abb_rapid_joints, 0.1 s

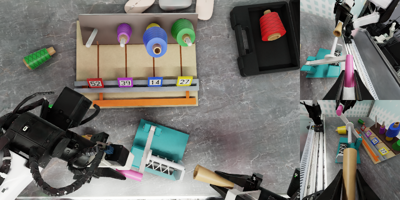R joints -17 40 33 -71 -59 -85, 134 -193 159, 33 79 -51, 94 -32 12, 28. L joints -29 94 74 -77 63 71, 167 42 202, -46 -76 -46, -87 29 40, 19. Camera 278 -4 719, 10 -3 -99, 0 -100 3
T_ROB_R: MoveAbsJ [-16.5,39.5,32.6,-71.2,-58.8,-84.6], vmax, fine, tool0;
T_ROB_R: g_MoveTo 28.5;
T_ROB_L: MoveAbsJ [-29.4,94.3,73.9,-76.9,62.9,71.3], vmax, fine, tool0;
T_ROB_L: g_MoveTo 19.4;

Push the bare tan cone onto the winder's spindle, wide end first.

T_ROB_R: MoveAbsJ [-17.2,39.5,32.6,-71.8,-59.7,-85.7], vmax, fine, tool0;
T_ROB_R: g_MoveTo 0.0;
T_ROB_L: g_MoveTo 12.8;
